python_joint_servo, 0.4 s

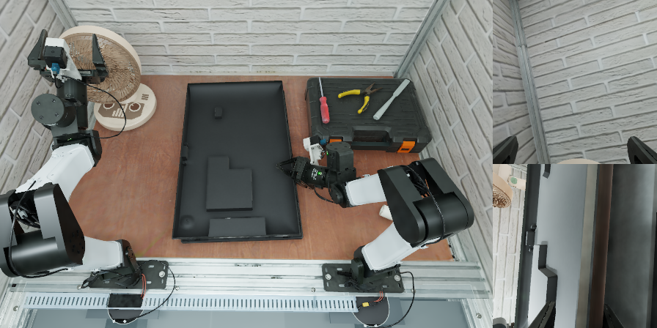R joints 15 92 22 35 -41 46, 297 -111 54, 43 79 -43, 9 -52 -85, 35. L joints 14 79 47 64 10 9, 411 376 417, 86 4 51, 18 -95 -24, 89. Camera -136 -18 824, 50 2 -86, 2 -100 -1
right.servo_j([0.267, 1.601, 0.391, 0.610, -0.711, 0.808])
right.gripper.move(0.035)
left.servo_j([0.250, 1.386, 0.817, 1.112, 0.173, 0.165])
left.gripper.move(0.089)

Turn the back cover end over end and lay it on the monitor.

right.servo_j([0.141, 1.381, 0.358, 0.316, -0.772, 0.707])
right.gripper.move(0.036)
